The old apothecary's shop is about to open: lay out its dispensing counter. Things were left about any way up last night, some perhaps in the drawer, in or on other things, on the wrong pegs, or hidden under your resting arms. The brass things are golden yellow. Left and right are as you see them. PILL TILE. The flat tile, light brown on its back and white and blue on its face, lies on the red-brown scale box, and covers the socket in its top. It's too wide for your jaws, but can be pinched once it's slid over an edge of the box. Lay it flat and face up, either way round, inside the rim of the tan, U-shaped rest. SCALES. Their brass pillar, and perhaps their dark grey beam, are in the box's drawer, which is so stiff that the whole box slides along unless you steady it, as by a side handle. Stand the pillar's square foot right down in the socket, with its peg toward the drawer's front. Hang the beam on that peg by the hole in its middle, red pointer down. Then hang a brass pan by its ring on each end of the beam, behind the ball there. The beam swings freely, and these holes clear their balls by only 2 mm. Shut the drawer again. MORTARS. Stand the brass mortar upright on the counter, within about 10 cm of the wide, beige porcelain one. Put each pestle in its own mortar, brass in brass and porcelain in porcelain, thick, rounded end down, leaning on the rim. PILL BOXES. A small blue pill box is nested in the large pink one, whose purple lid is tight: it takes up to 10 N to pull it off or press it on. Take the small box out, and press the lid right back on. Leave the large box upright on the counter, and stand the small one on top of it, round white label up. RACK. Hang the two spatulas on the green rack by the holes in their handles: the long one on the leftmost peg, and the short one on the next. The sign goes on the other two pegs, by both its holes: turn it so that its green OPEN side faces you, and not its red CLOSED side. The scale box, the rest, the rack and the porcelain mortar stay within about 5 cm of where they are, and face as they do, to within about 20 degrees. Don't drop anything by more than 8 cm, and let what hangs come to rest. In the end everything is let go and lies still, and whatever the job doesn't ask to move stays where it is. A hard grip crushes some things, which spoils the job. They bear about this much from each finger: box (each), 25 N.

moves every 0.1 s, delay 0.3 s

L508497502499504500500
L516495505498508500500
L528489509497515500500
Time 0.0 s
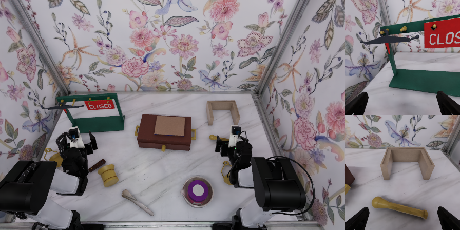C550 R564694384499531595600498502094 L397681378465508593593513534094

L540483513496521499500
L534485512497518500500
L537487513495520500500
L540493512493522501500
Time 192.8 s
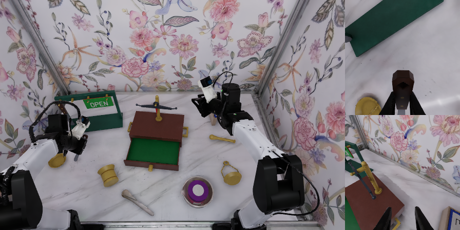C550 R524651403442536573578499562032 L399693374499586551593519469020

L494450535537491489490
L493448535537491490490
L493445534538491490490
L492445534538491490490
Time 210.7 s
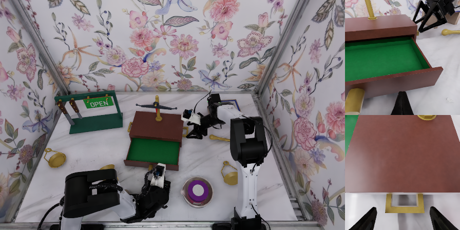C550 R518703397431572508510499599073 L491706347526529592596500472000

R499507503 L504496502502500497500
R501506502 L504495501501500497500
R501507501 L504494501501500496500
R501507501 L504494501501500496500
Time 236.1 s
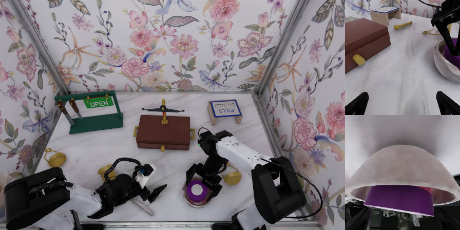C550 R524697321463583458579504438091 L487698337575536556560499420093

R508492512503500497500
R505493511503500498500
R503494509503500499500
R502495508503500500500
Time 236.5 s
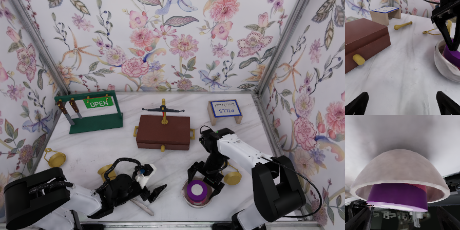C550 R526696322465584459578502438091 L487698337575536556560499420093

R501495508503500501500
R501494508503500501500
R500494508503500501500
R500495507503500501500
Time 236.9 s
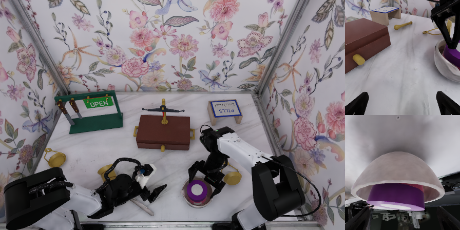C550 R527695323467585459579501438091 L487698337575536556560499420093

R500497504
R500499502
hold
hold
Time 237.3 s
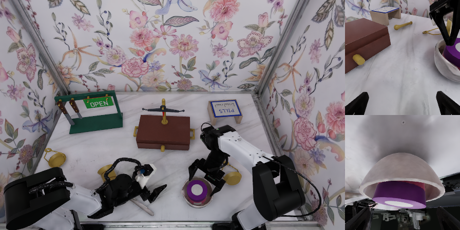C550 R527694324466585460579502438091 L487698337575536556560499420093

R498499500499500498500
R496499499498500496500
R494499497497501494500
R493501495495501493500
R493501494494502492500
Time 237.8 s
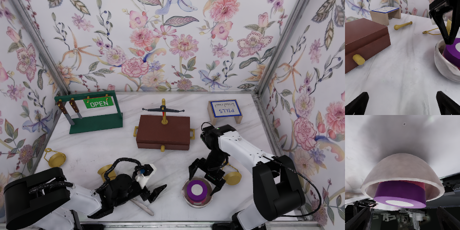C550 R527694325466585461579503438091 L487698337575536556560499420093

R494501495494502491500
R496501496495502493500
R499501496496502495500
R500503496497502497500
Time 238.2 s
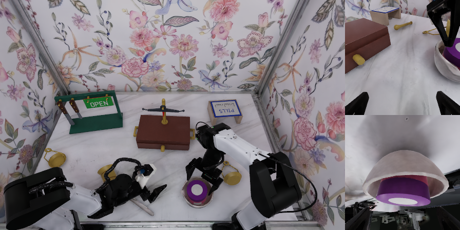C550 R525693325471586458579497439091 L487698337575536556560499420093

R500504495498502497500
R500505496498501498500
R499507495498501498500
R499508495
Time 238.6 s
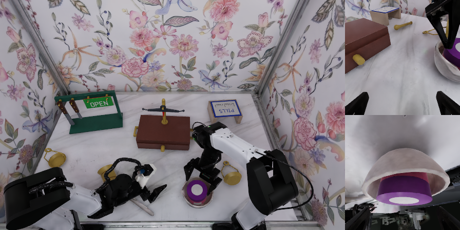C550 R524693324474586457579493439091 L487698337575536556560499420093

R499509495
R499510494
R499511494
R499512494
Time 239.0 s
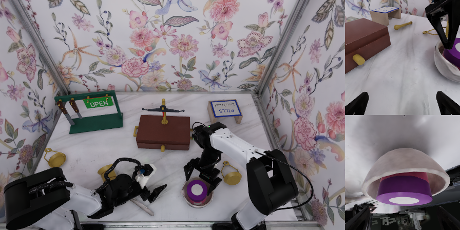C550 R524693324474586457579493439091 L487698337575536556560499420093

R499511495
R499510496
R499508496
R499508496
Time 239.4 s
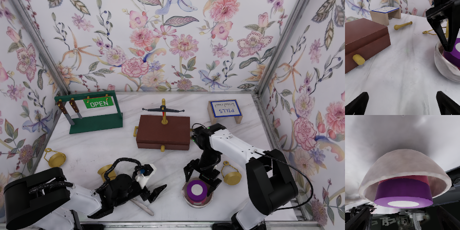C550 R524695324474586456579492439091 L487698337575536556560499420093

R499507495
R500507495
R500505496
R500503498
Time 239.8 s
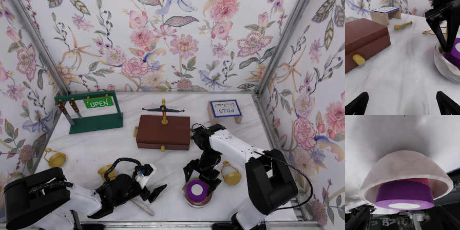C550 R524695324474586457579493439091 L487698337575536556560499420093

hold
hold
hold
hold
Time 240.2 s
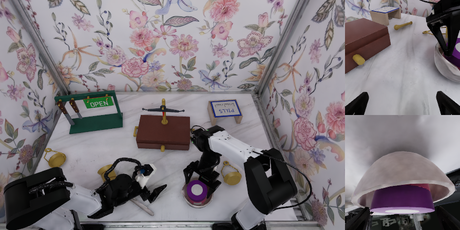C550 R524697323475586455578491438091 L487698337575536556560499420093

R500501500500500500496
R500502500
R499503500500500500494
R499504500
R500505500
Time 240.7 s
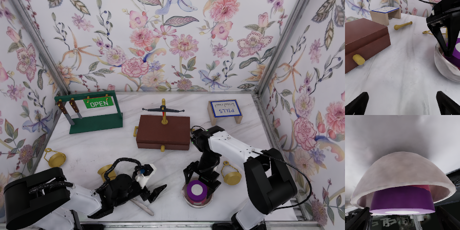C550 R524697323475586455578491438090 L487698337575536556560499420093

R500506500
R500505500
R500505501
R500503502
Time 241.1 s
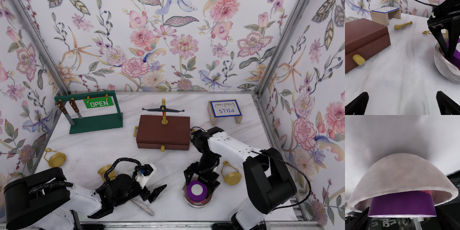C550 R524698322475586455578490438085 L487698337575536556560499420093

R500502501
hold
hold
hold
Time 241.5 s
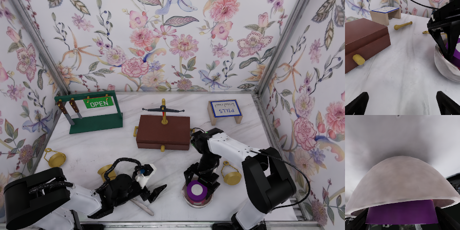C550 R524700322475586455578490438085 L487698337575536556560499420093

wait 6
R499500501500500500495
R499500501500500500495
R500500501500500500494
R500499500500500500494
R500499500500500500494
R500499500500500500495
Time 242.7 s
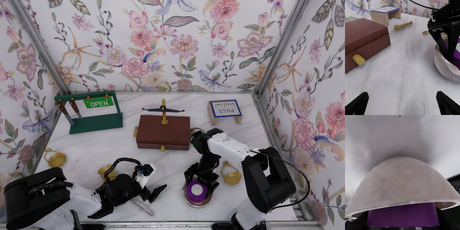C550 R524700322475586455578490438080 L487698337575536556560499420093

R500499500500500500495
R500499500500500500507
hold
hold
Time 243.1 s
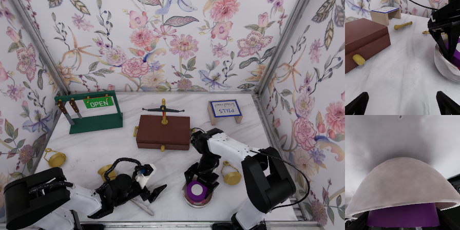C550 R524700322475586456578491438079 L487698337575536556560499420093

hold
R500493500
R500486500
R500477500501501501500
R501470500502503502500
R501463498503505504500
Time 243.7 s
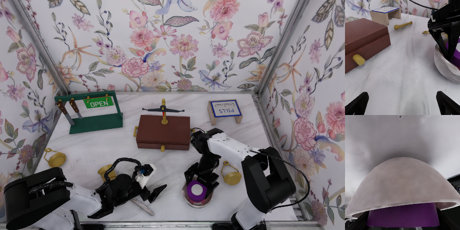C550 R524700322475586455578490438079 L487698337575536556560499420093

R501458498504507505500
R495459504503509506500
R488461509502510506500
R479473518500509505500
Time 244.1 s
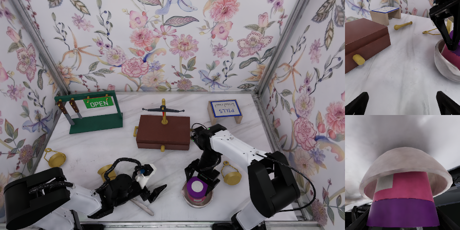C550 R523694323474587458578493437079 L487698337575536556560499420093

R472483524499507504500
R469492528498506502500
R466496529498505502500
R464496531499506502500
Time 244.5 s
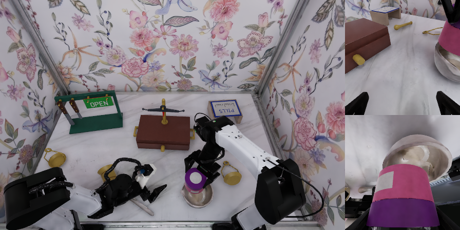C550 R520682329466588466572501430079 L487698337575536556560499420093

R464496533501506503500
R464505530501507503500 L501502501
R465513527501508503500 L503505502
R467517523500508503500 L504506503
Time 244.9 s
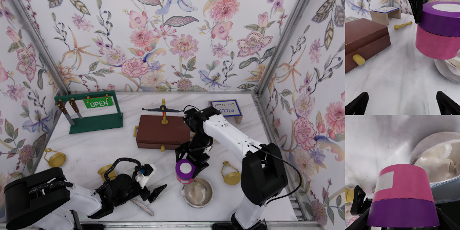C550 R511682338465587465569498427079 L487698337575536556560499420093

R473523516501508504500 L506503504
R479525510502507505500 L508499505502500497500
R485525503503507505500 L508497505502500496500
R488521502502505504500 L506497505502500496500
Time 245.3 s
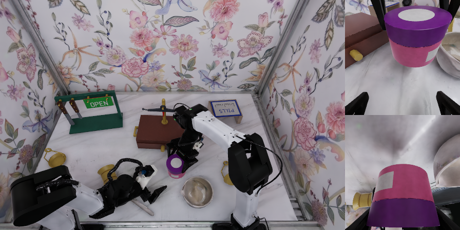C550 R503687344464587466565497424079 L487701337574539555560499420093

R488516504503504504500 L506497504502500497500
R489511506503502505500 L506497505502500497500
R491512504502502504500 L506497505501500497500
R493511502501501504500 L505498504
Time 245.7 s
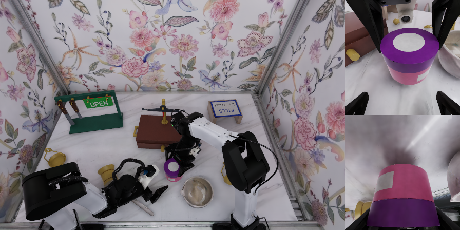C550 R500696345462587468560497420079 L488703338574538555560499420093

R493510501501501503500 L504498504
R494510501 L504500504
R494510501 L505501505
R494511500 L506502505
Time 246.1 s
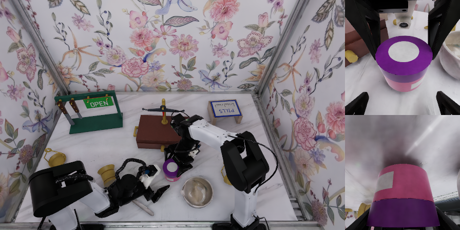C550 R499700346460587471558499419079 L490704339574538555560499420093

R494508500 L505499504
R494505500 L503496503501500497500
R495502500 L502495502
R495502499 L501496502
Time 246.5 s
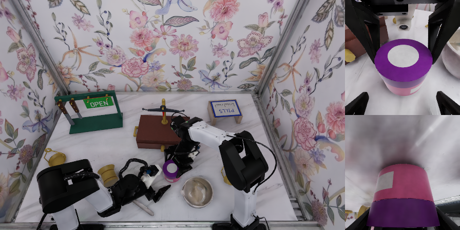C550 R499702346460587471558500419079 L491706340574538556560499420093

R495502499 L501497502
R496501499 L501497501
R498501499 L501498501
hold
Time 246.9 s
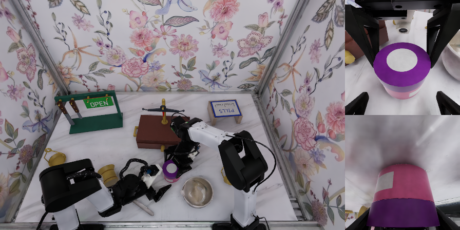C550 R499703346459587471558500418079 L491705340574537556560499420093

hold
hold
hold
hold
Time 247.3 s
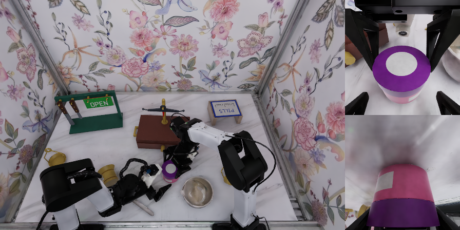C550 R498703346458586471558501418079 L491705340575536556560498420093

hold
L503502504
L507504507
L511506510
L511506509
L507504505
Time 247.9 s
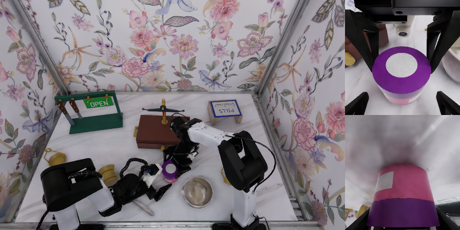C550 R498703346458586471558501418079 L492705341575535556560498420093

L506503504
L506502503
L507502504
L507503504
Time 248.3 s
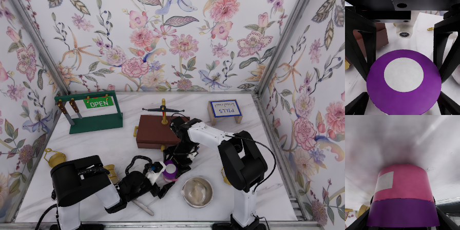C550 R498703346458586471558501418079 L495707344575536556561498420093

L506504504
L506505505
L504504503
L502503502
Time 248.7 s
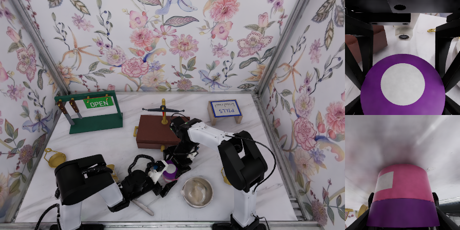C550 R498703346458586471558501418079 L497707345575535556560498420093

L500503500
L499503499
L499502499
L499502499
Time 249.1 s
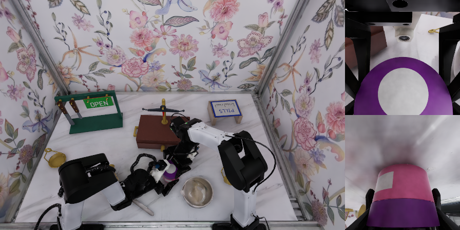C550 R498703346458586471558501418079 L499708347575535556560498420093

L499502499
L499502499500500501495
L499502499500500501495
L499502499500500501494
L499502499500500501494
L499502499500500501495
L499502499
L499502500
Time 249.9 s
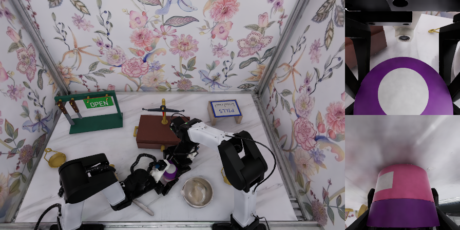C550 R498703346458586471558501418079 L499708347575535556560498420086

L499502500
L499502499
L499502499500500501495
L499502500500500501495
L499502500500500501494
L499502499500500501494
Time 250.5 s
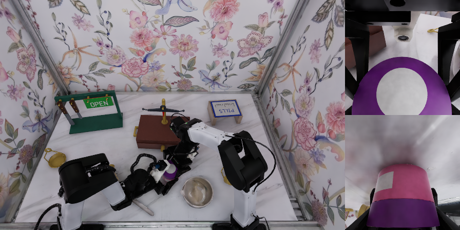C550 R498703346458586471558501418079 L499708347576535555560498420082

L499502499500500501495
L499502500500500501495
L499502500500500501507
hold
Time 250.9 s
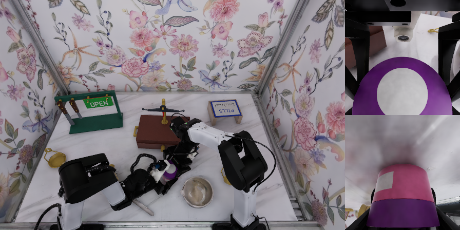C550 R498703346457586471558501418079 L499708347575535556560498420079

hold
hold
hold
hold
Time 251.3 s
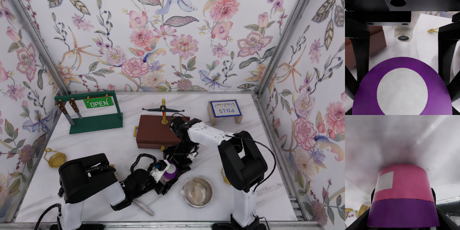C550 R498703346457586471558501418079 L499708347575535556560498420079

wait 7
R501497501 L499504500
R501494501 L499506500
R501492500 L499508500
R501489500 L499510499
R501488500 L499510499
R500487500 L499510499
R500485500 L499510499498500503500
R500484500 L499510499497500503500
